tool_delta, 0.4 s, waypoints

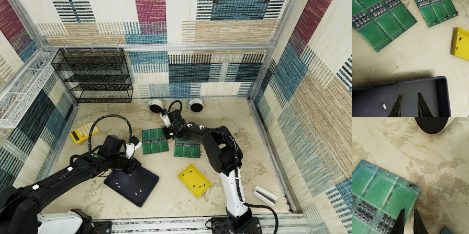R -57 844 597, -42 74 52, 82 7 57, 12. L -181 789 370, 51 80 31, 79 -29 -55, 19. Camera 884, 0 77 63, 100 1 0

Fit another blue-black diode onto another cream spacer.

R483493432489497526499 L482488499511488490499
